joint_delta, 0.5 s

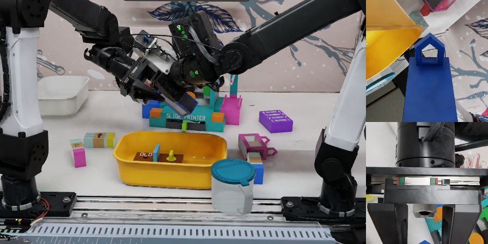R joints 74 78 46 6 36 -23, 204 47 203, 76 54 -36, 64 -51 57, 38. L joints -24 97 68 -52 64 -60, 233 41 165, -29 -85 -43, 64 -51 58, 34. Camera -704 -27 467, 93 2 -37, 3 -100 0

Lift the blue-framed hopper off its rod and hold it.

R501499502503499498499 L499501503494504503486
